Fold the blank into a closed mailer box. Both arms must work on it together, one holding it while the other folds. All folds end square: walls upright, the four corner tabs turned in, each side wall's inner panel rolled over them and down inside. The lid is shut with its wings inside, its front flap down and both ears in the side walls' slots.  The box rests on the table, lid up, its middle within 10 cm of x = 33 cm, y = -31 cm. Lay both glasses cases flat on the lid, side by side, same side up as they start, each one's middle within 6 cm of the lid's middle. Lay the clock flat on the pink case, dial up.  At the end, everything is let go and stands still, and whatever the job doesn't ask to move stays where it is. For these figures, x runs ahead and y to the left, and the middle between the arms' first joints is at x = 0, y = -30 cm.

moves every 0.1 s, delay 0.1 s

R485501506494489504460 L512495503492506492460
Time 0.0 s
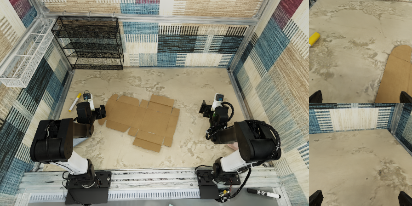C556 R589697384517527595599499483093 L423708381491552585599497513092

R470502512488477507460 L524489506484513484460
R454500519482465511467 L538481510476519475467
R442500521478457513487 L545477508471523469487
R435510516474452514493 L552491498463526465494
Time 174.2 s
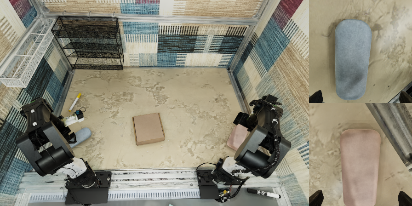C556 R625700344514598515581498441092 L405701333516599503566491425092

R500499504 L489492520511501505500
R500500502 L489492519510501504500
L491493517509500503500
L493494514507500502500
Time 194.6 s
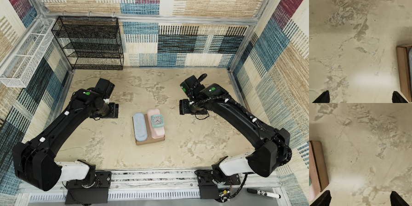C556 R550677357500593537600499502073 L451681353498594534600501503074

hold
hold
hold
hold
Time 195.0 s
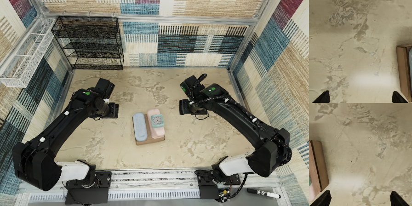C556 R550677357500593537600499502073 L451681353498594534600501503074

done
